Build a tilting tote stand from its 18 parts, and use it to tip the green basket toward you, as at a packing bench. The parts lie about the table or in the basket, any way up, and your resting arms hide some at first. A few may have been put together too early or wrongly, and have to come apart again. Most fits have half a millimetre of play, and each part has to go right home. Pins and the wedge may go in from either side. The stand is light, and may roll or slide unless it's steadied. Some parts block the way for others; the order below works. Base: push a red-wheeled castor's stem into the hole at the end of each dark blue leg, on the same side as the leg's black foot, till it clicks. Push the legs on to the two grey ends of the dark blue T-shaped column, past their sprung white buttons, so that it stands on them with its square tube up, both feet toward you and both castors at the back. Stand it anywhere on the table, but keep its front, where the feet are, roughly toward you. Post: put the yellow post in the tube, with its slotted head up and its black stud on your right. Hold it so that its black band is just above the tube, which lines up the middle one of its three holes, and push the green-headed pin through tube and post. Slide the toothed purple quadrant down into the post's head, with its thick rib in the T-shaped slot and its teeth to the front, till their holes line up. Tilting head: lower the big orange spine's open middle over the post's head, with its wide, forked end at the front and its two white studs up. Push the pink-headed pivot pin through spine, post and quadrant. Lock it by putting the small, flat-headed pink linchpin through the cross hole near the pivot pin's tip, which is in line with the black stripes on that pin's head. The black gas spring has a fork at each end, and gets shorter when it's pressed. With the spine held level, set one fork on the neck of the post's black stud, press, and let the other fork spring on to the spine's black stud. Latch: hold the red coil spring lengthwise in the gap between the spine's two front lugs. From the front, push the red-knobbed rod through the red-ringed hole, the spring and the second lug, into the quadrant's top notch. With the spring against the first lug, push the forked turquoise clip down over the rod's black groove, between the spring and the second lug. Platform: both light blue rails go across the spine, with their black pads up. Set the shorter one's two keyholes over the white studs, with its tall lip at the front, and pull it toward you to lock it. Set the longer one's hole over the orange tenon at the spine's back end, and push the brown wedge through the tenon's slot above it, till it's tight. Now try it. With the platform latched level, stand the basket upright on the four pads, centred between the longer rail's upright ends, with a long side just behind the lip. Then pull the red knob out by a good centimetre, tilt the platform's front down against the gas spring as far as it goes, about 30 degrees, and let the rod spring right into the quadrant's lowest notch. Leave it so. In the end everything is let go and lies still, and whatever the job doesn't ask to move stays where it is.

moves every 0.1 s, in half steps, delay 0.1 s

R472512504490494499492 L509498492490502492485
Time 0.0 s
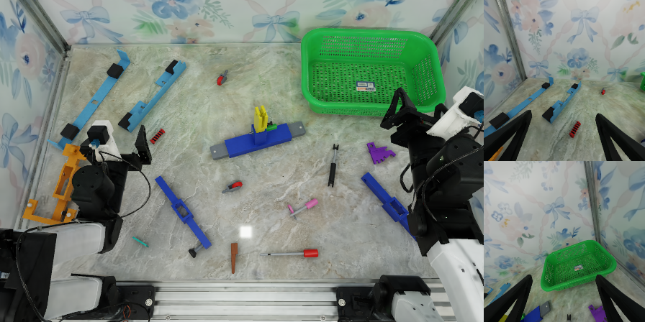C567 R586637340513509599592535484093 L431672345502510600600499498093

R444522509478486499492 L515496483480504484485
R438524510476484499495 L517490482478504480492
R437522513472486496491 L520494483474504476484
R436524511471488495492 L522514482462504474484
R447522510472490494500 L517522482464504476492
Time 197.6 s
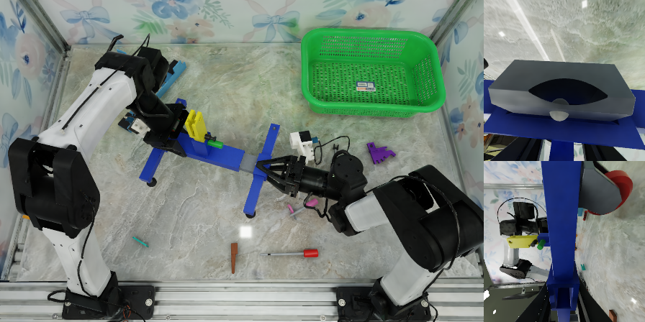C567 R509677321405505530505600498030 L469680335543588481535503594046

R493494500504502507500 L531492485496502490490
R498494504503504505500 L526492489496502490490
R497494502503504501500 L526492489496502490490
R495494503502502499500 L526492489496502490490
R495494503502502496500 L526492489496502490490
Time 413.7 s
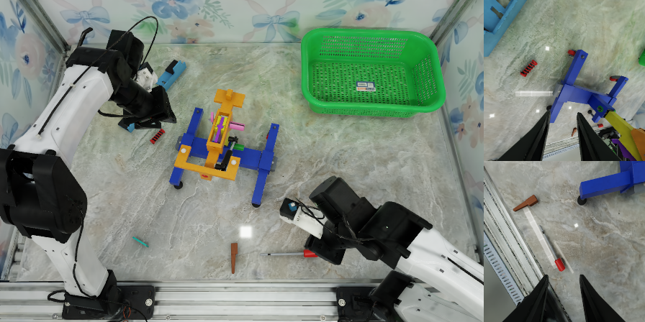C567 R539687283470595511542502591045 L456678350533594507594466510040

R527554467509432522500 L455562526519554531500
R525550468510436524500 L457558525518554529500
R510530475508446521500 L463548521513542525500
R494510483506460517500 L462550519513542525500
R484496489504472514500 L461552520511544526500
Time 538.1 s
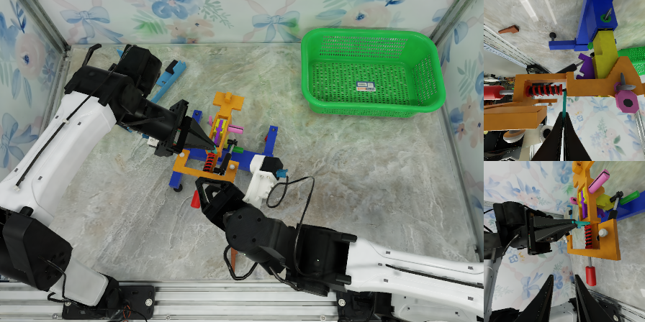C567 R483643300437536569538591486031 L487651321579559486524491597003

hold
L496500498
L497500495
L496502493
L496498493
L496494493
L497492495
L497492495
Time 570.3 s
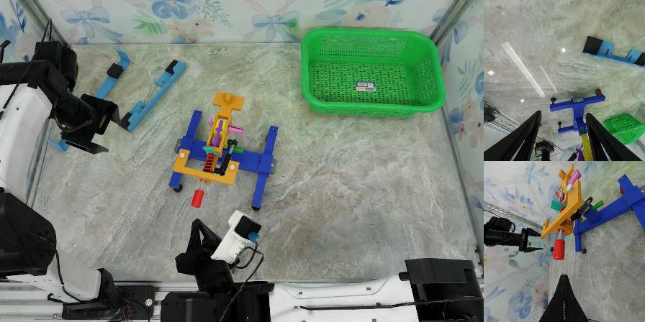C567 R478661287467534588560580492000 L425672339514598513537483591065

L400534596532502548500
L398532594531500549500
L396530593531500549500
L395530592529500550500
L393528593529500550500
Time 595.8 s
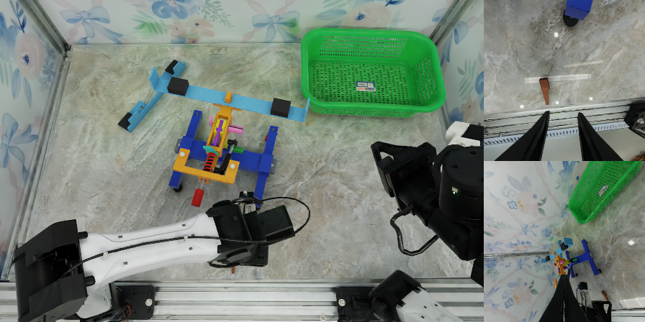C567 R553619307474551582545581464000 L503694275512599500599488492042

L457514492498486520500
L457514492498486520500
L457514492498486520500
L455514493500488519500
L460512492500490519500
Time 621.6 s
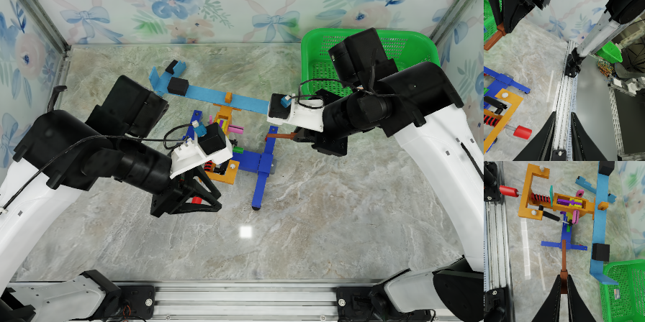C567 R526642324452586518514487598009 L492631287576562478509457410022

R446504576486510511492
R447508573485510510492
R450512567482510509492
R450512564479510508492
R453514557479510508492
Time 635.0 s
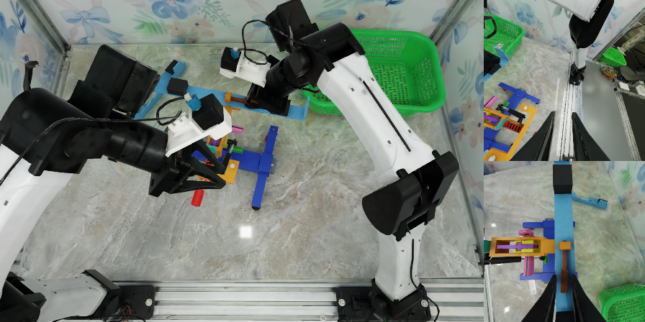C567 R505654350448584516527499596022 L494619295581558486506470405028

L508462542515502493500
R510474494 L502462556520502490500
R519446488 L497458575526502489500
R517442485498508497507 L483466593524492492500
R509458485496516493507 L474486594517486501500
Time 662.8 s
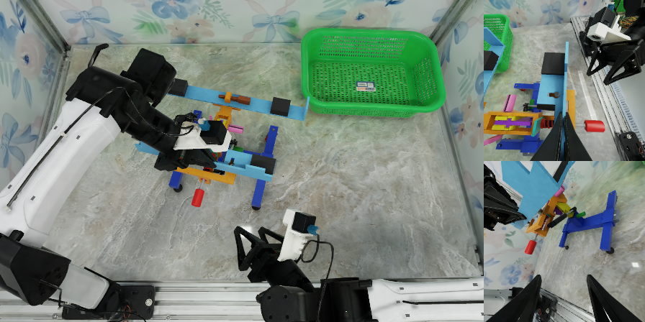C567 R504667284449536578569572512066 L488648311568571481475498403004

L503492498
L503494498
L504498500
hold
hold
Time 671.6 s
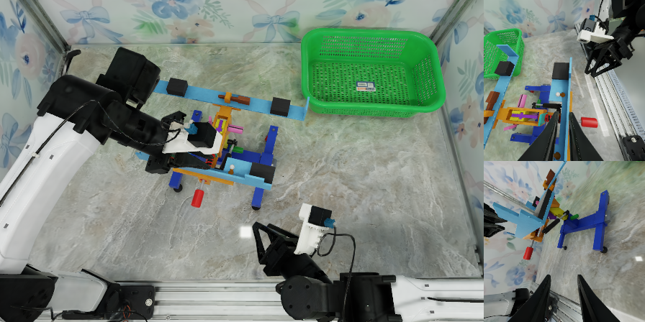C567 R511667286447539576565576506034 L486642309571569489479506402017

R555538508469494507481 L509522522466462533500
R545542512466490510480 L513528528467456535494
R538544516464488511489 L512534530467452535494
R524544535465486515500 L513536536467448535495
R505544542466480517500 L514536538469446533500
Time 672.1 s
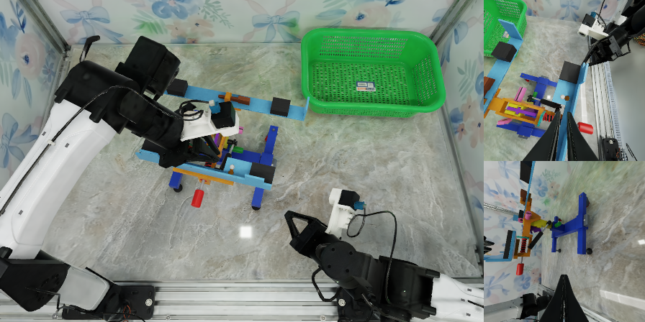C567 R526672295447547570555583486000 L490642313562578490502486401011

R474536549472474520500 L515534540472446531500
R447518552480470524500 L514534538477446531500
R439496534492470524500 L508532532483456525500
R434478541500474526500 L507532533484456524500
R432460557505480530500 L509532537484454524500
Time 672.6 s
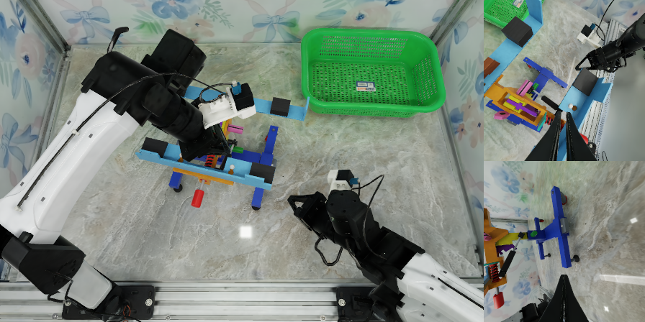C567 R527685305443559558553580471000 L494644317554584495528477407010

R443456557509486525500 L510528534488462519500
R444458568509488525500 L511530533488458519500
R441458572508488528500 L511532536487454520500
R450456567510490527500 L511528533492462517500
R448460568508492528500 L513530536492458517500
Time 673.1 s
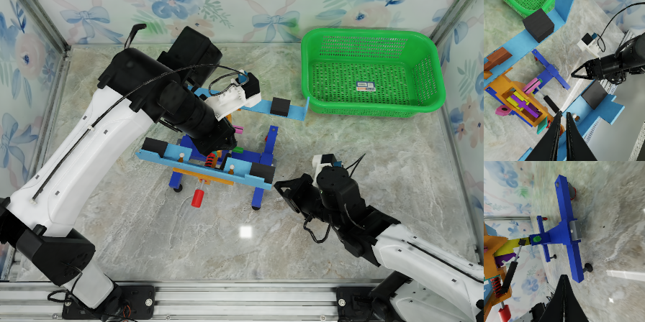C567 R520686315436556552547583468000 L497645321548588501550473417010

R446462572508492528500 L512532538493452519500
R451464566506492525500 L512528538495460515500
R450470567506492525500 L514530541495456515491
R447472566506492525500 L516530544495452515491
R454476555507494522500 L514526541499460513500
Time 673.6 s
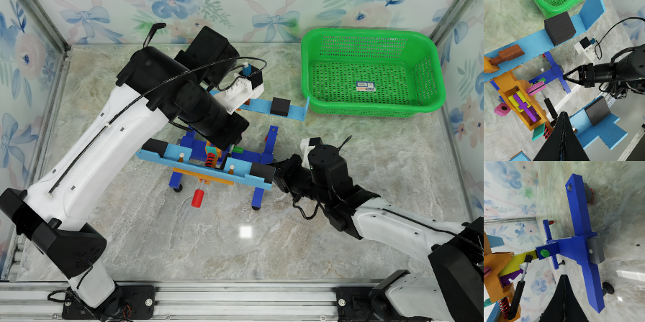C567 R513687326430551550539586468000 L500647324542591507568473432000

R458478543508494516500 L514530541499456513500
R459476533508496514500 L512534542497450511500
R456480535509496511500 L516536544499444510500
R456488535508496509500 L517540546501440509500
R464488525507496507500 L513542544503452508500
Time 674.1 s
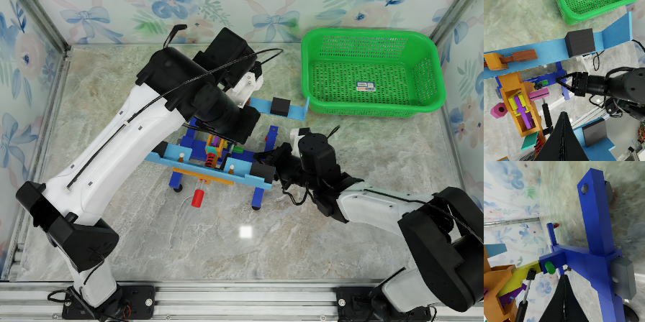C567 R507688334427547550535588468000 L504650328536592515586474455000

R473484517507496507500 L509546541503464508500
R480480513507498507500 L504550537503474508500
R483480511507498507500 L501554532501482509500
R483480511507498507500 L498554527501488509500
R483482511506498506500 L497550525503492508500
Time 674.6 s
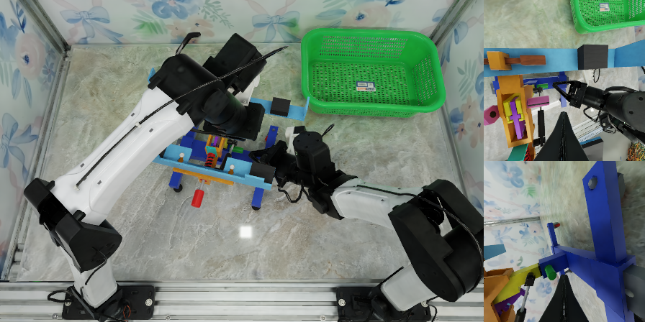C567 R506688335427546550534588468000 L505653330534592519591474467000

R486486508505498504500 L494546525504492510500
R490490506 L494540525505494508500
R497496502 L495528522506494506500
L494524520504494507500
L494518518504494507500
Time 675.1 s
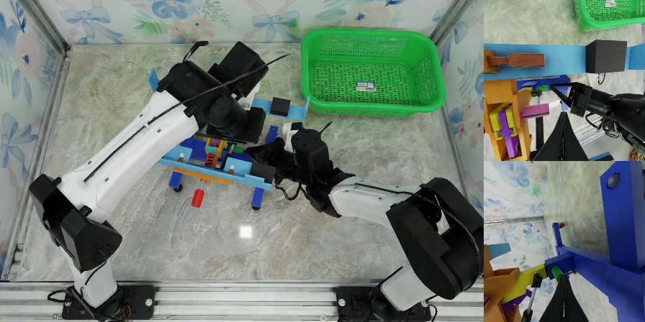C567 R504686336425543550533590471000 L505658331532593519591475468000

L494514518504494507500
L494514518504494507500
L494514518506494506500
L495514515504496507500
L497514511503498505500
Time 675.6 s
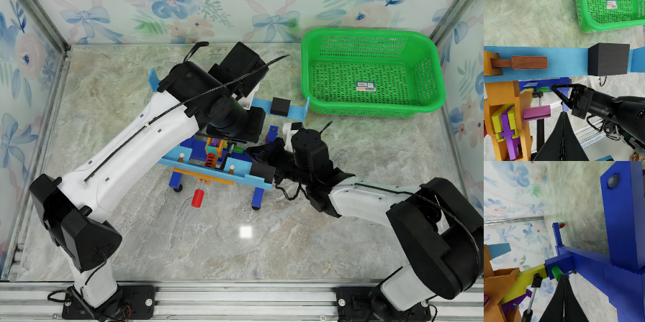C567 R504686336425543550533590471000 L505658333531593521592476469000

L497516507
L499514503
L500512500
L499508498
L499504498
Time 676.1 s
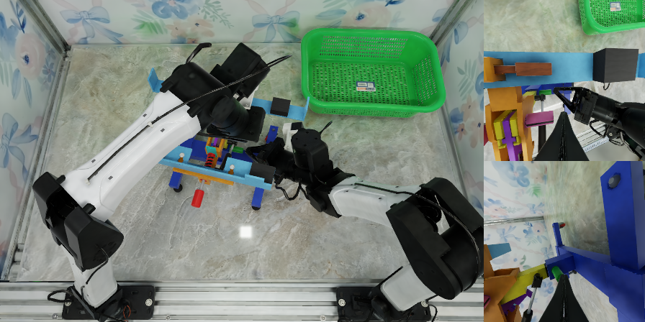C567 R504686336425543550533590471000 L505659334529593522593478469000

hold
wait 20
L497498502497502502500
L493498504494504501500
L489498505494504501500
L489502505495504503500
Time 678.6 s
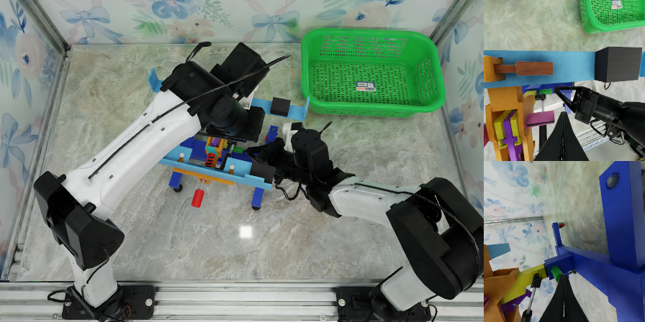C567 R504686336425544550533590471000 L504659334530593521592478469000

L488508503496502505500
L488506503496502505500
L486508504497500507500
L482508504497498507500
L483508503497498507500
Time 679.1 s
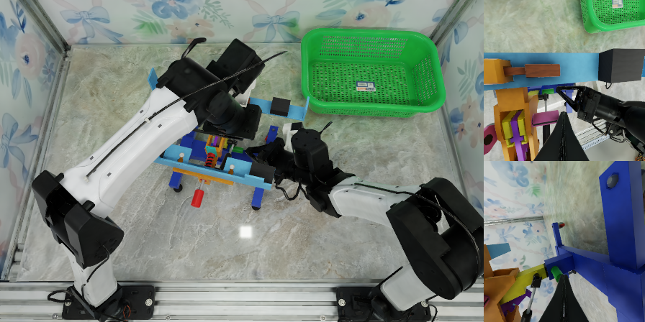C567 R504686336425544550533590471000 L503659334529593520592478469000

L483508503497498507500
R494500499498498501500 L485508502497500507500
R488500500 L485508502497500507500
R487500501 L494506499498502504500
R488502500 L508502497498502501500
R493504500 L508502497
R492502498497500502500 L512502497
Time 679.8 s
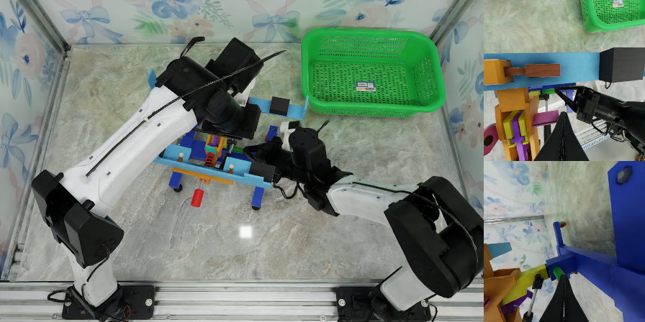C567 R502686336425543550533590471000 L502659334529594519592478468000

R489500497 L515504493
R487496499498498504500 L515504493
R486494497500496504500 L513504494
R486494497 L512502497
R486494497 L511502498
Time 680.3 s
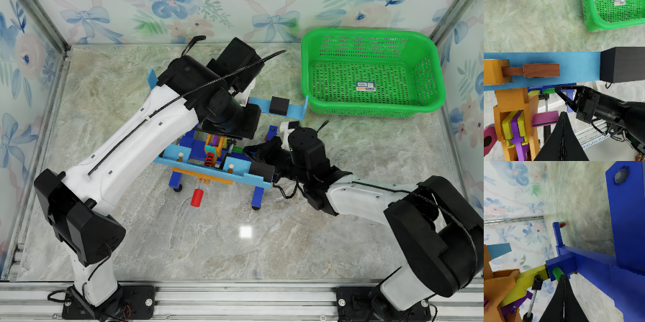C567 R502686337425544550533590470000 L502660334529594519592478468000

R486494497 L510502496
R486494497 L508498497
R492498498499498503500 L506496499
R496502500498500501500 L504496500
L503496501
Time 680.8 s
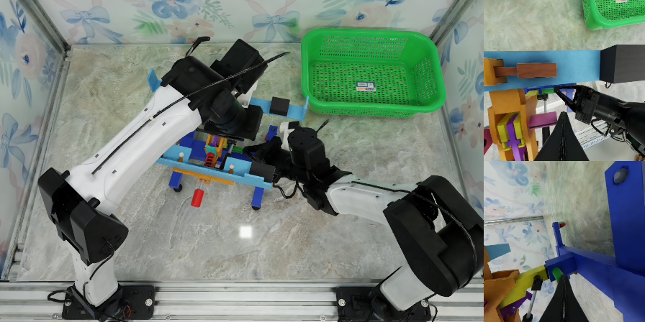C567 R502686337425544550533590470000 L503660334528594518592479468000

R502502499 L503496501
R505500497 L503496501
R505500497 L503496501
R505500497 L503496501
R505502497 L503496501
R505502497 L503496501
R505502497 L503496501
R503502498 L503496501
R502500496
R502500496
hold
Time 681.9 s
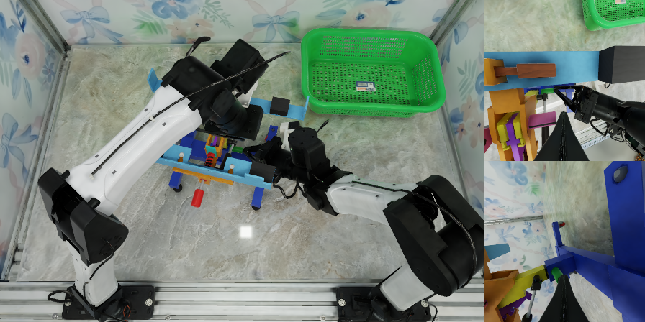C567 R502686336425544549533590470000 L504660334528594518592479468000

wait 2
R501496502
R501496502
R528494487 L500470496
R554490473 L498440489
R548490475 L497446488
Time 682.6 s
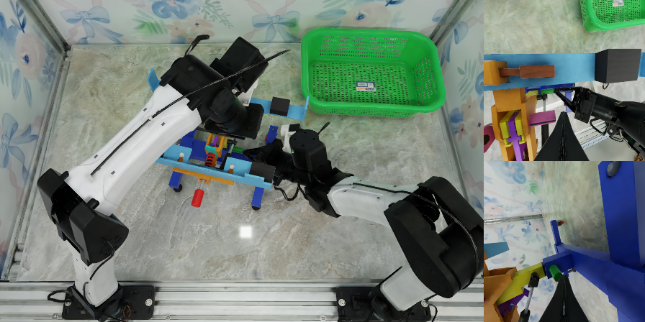C567 R504687334425544548532589469000 L504656334530593520592478468000

R540488485509496492514 L472462489490500499514
R533498484513490483507 L446482493480498498510
R537508479511490476500 L441480499480498494507
R540512482513488471500 L429474514483496487512
R539514483513486468505 L427476512485500483513
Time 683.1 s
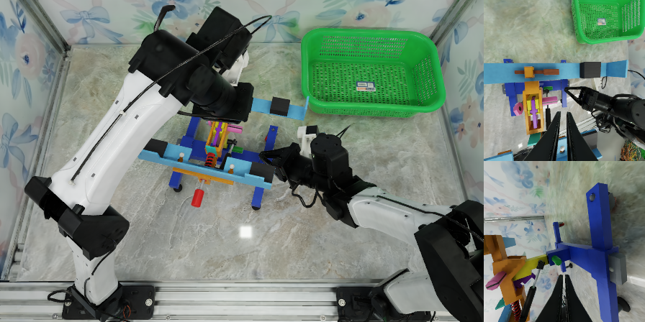C567 R513683331426544551537590477004 L498643337537591521591469472016

R540518482514486465505 L426472511486504478507
R532520483509488473500 L448472500491506482500
R531520481509486473507 L450460496496508479514
R536522482510486470507 L446450496500508474514
R542518481512484467500 L436442503501506468508
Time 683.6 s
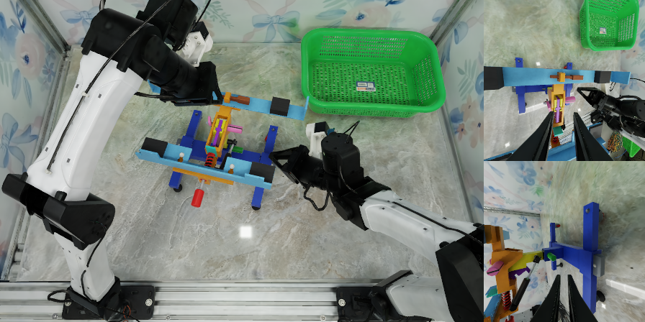C567 R519683330430549552550586486013 L487641342545588517588459478033

R532516483507486474500 L448452500504504476500
R535518480509484473506 L445462494506504472500
R538520478509480469506 L443470491509506469500
R541518479511482469500 L444476493510506468500
R548514475514476465506 L439484500499502468500
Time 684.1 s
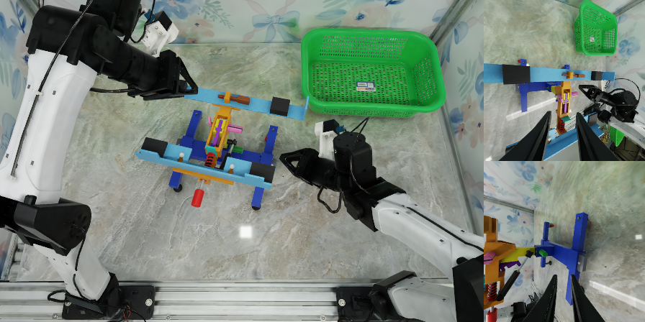C567 R526683329434554552562578498020 L474635344557580519582446481037

R554514473516472462506 L447498495485502469500
R564516470516468457510 L451522481470502467500
R564514467517464456507 L448544473460500466500
R564510467516460457510 L451566467453496463500
R563506468517456459507 L455574462454494460500
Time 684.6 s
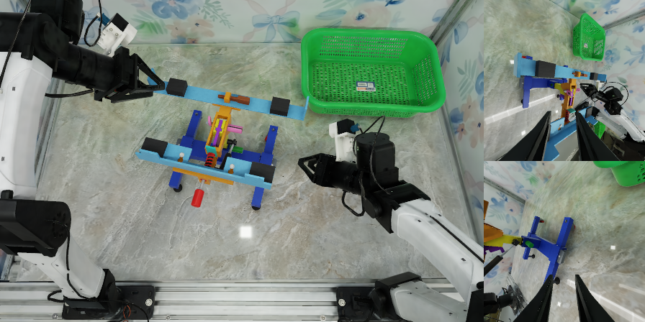C567 R539683326441562551577562515034 L459636344569570517572431492037

R539502476513464471500 L475552468468498468500
R536500478514462473500 L476540470474494467500
R541498479515460472500 L472536470478490462500
R551492487519456469500 L462552465474484458500
R555492494520452468500 L452548469477478455500
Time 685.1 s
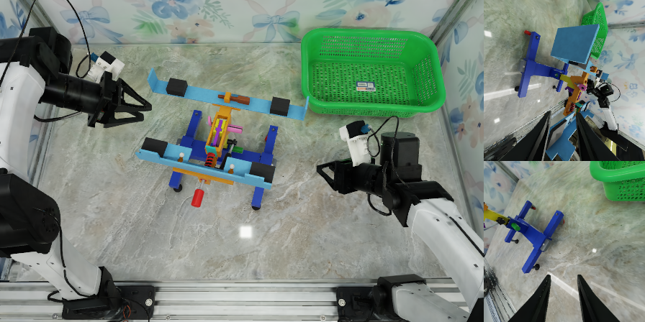C567 R552684324446568549584541537039 L450652339581558507556420520037

R551494499520448471500 L455538474483476454500
R549502503516446473500 L461534475487476454500
R548502513516446473500 L462534477487472454500
R545498519517444475500 L460538478487470454500
R541496531518444477500 L475524487492478465500
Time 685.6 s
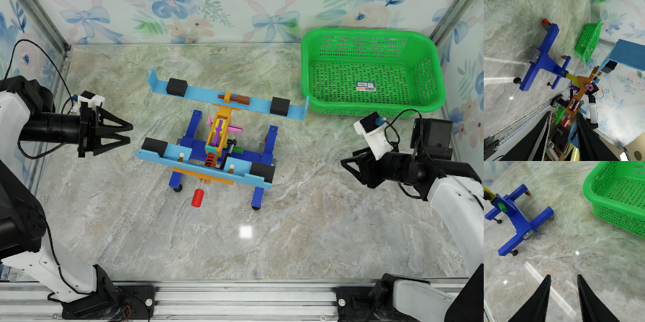C567 R564682329448572546578519559039 L440662334590542515534414537037

R539496537518444479500 L490508495499488475500
R536496543517444482500 L503494501501494483500
R536496546517446482500 L506492499500496486500
R536496546517446485500 L507496496497496488500
R535498544517446485500 L506496494497496488500
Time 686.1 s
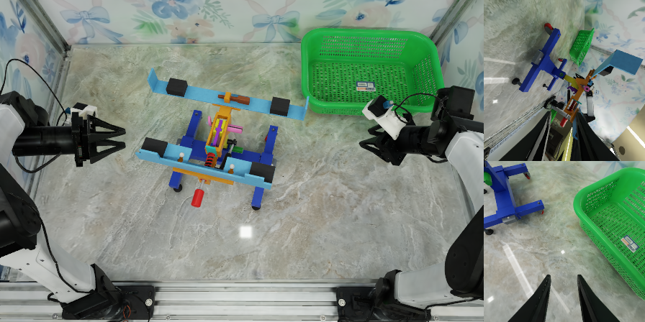C567 R577681344448574542557494582039 L437664334592534521523411540037

R535498544515448486500 L505498492495498489500
R534500543514448489500 L504498495496498493500
R531502538511450491500 L502498496495500496500
R524504527508456495500 L502500496
R516506514503462498500
